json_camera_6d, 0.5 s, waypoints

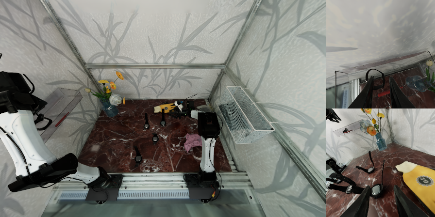R 66 37 872, -98 2 18, 15 -48 86, 48. L -613 11 451, -78 18 60, 26 -78 57, 30. Camera 800, 0 -64 -77
{"right": {"position": [0.066, 0.037, 0.872], "rotation": [-0.102, -0.875, -0.473, 0.153, -0.483, 0.862], "gripper": 0.048}, "left": {"position": [-0.613, 0.011, 0.451], "rotation": [-0.566, -0.605, -0.561, 0.263, -0.776, 0.573], "gripper": 0.030}}

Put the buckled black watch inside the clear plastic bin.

{"right": {"position": [0.066, 0.037, 0.872], "rotation": [-0.101, -0.875, -0.474, 0.153, -0.485, 0.861], "gripper": 0.048}, "left": {"position": [-0.613, 0.010, 0.449], "rotation": [-0.563, -0.603, -0.565, 0.263, -0.779, 0.569], "gripper": 0.031}}
